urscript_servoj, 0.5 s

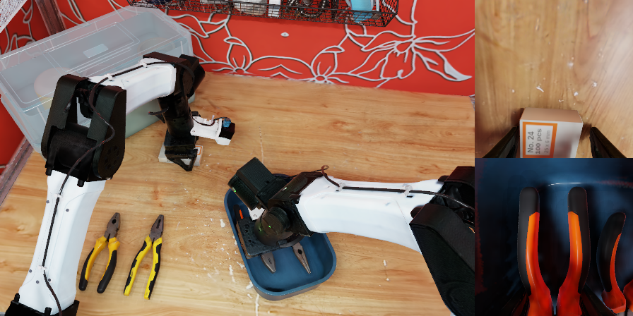R joints 53 107 65 -31 3 25, 246 -5 24, 22 18 -96, 45 -89 -6, 46. L joints -13 139 114 -64 8 71, 451 177 15, -2 -12 -99, -99 -10 3, 72. Camera -109 1 724, 62 7 -78, 13 -99 1
servoj([0.9199, 1.8759, 1.1258, -0.5353, 0.0577, 0.4368]) # right
rq_move(133) # right
servoj([-0.2284, 2.4173, 1.9874, -1.1204, 0.1354, 1.2393]) # left
rq_move(65) # left

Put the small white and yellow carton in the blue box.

servoj([0.9207, 1.8749, 1.0954, -0.5332, 0.0607, 0.4384]) # right
rq_move(249) # right
servoj([-0.2277, 2.4128, 1.9710, -1.0877, 0.1291, 1.2232]) # left
rq_move(63) # left
